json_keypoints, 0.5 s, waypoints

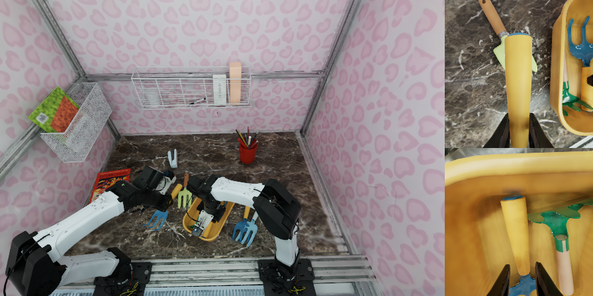R 183 -21 50, -5 8 -100, 51 86 4, 30. L 226 148 123, 32 -29 -90, -44 -89 13, 18. Camera -152 -79 873, 66 0 -75, -2 -100 -2
{"right": {"points": [189.7, -30.4, 169.4, 170.7, -42.7, 49.0, 196.1, 0.3, 50.9]}, "left": {"points": [187.8, 182.2, 231.5, 217.7, 130.9, 125.5, 234.2, 164.5, 120.7]}}

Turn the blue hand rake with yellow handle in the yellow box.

{"right": {"points": [188.9, -30.8, 185.3, 156.4, -21.8, 67.4, 206.1, -20.8, 64.3]}, "left": {"points": [187.7, 182.2, 231.5, 221.4, 138.9, 124.3, 230.2, 156.7, 121.8]}}
